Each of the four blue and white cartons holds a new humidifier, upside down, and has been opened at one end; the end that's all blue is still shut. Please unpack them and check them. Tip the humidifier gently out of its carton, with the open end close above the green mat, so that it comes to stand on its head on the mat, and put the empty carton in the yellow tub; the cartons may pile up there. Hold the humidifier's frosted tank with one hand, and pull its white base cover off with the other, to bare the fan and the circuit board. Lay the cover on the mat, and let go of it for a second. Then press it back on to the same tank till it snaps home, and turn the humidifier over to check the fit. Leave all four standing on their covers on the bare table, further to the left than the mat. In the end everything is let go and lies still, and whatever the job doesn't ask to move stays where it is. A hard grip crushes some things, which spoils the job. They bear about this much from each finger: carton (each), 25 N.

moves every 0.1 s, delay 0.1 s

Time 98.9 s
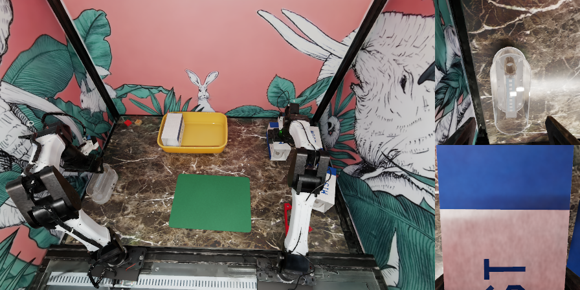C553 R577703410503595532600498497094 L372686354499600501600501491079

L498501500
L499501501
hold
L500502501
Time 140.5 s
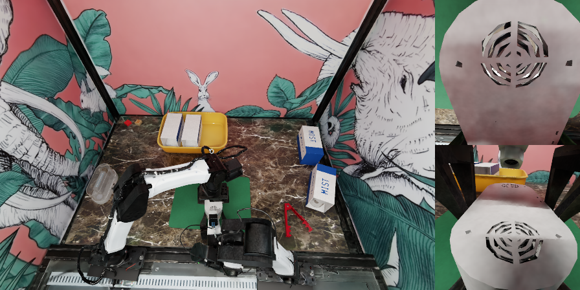C553 R497710323496521598600497504061 L496700327496599484600504502069

R505544490485487482490 L501495500
R505544490485487482490 L500497500
R505544490485487482490 L500500500
R505544490485487482490
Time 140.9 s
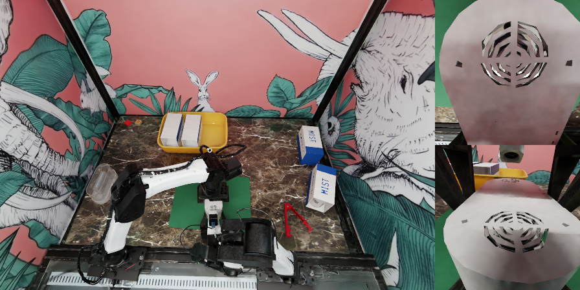C553 R497710323496521598600497504061 L497698327498599484600502502069

R505544490485487482490
R503534493488490486490 L498498499503500502490
R502524496492493490490 L496495498505500503490
R502520496493494492490 L495489501505500503490
R501516497495495493490 L496484503504500502490
R501514498495496494490 L501481508504501500490
R501512498496496495490 L505481512505501498490
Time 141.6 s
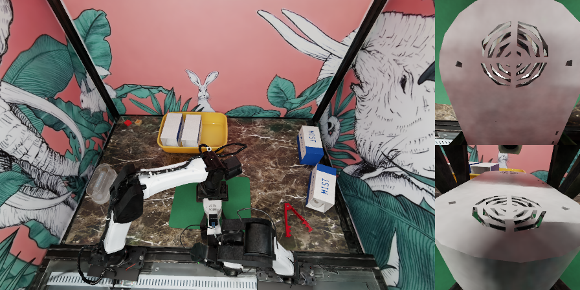C553 R497710323497521598600497504061 L496695327497599486600503501069

R501509499497497497490 L492486510504501499490
R501506499498498498490 L477491507503501500490
R501505499498498498490 L460497504
R501504500499498499490 L453501502
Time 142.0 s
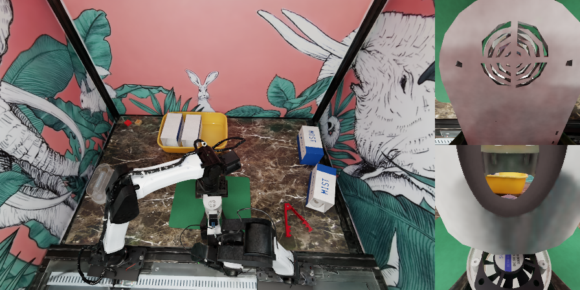C553 R497710323497521598600497504061 L494689329500599489600500501069

R501504500 L461503501
R500504500 L466507504503501500490
R501504500 L467509506505501498490
R501504500 L471524506505500498490
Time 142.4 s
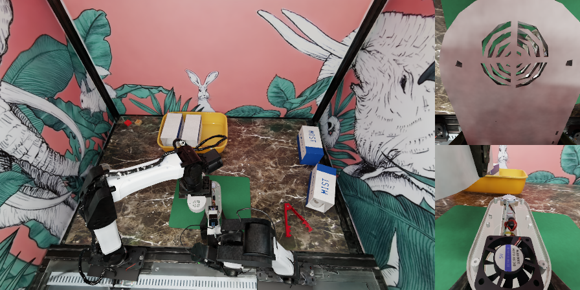C553 R497710323497520598600497504061 L480688328500599489600500502069

R501504500 L477534506505500498490
R500504499 L489544504503500499490
R501504500 L495548503502501500490
R500504500 L498544502502501501490
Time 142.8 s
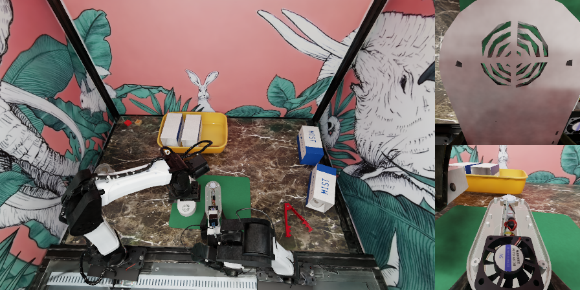C553 R497710323496520598600498504061 L470698327500599489600500502069

R500504500 L501534503
R500504500 L500532503
R501503500 L498531502501500502490
R501503500 L496532500500500503490
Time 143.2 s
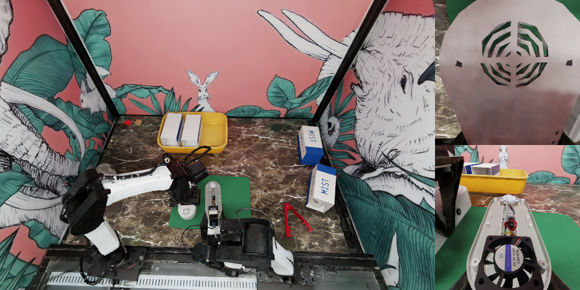C553 R497710323496520598600498505061 L471704327502600491600498502069

R501503500 L495530499499500504490
R501503500 L495527499500500504490
R501503500 L495525499500500504490
R501503500 L495524499500500504490
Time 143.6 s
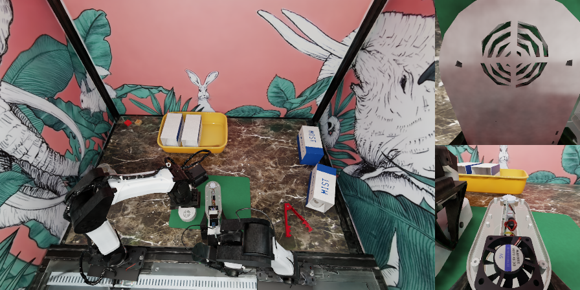C553 R497710323496520598600498505061 L470709326501600490600499502069

R501503500 L494523499499500504490
R501503500 L494523498499500504490
R501503500 L493522498499500504490
R501503500 L494519498499500504490
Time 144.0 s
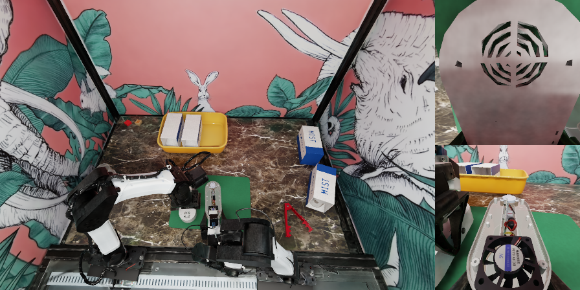C553 R497710323496520598600498505061 L470712326501600490600499502069

R501503500 L494517498499500504490
R501503500 L494515499499500504490
R501503500 L494515498499500504490
R501503500 L494515498499500504490
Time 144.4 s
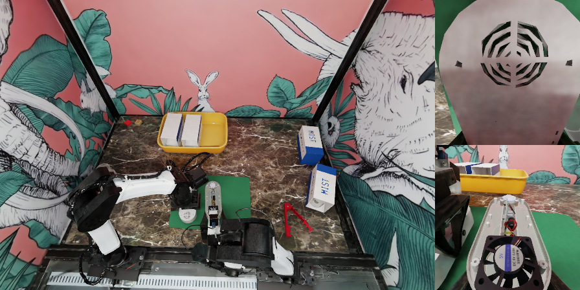C553 R497710323496520598600498505061 L470713326501600490600499502069

R501503500 L494515498499500504490
R501503500 L494512498499500504490
R501503500 L496507499
R501503500 L499502501
